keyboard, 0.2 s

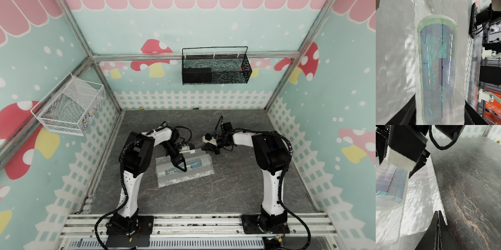R 96 768 441, -87 49 -5, -4 2 100, 0. L -23 763 319, 53 67 -53, 17 -69 -70, 54. Camera 796, 0 77 63, 100 0 0

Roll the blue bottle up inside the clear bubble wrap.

R> d1 f6 s6 L> a1 r1 w2 x11
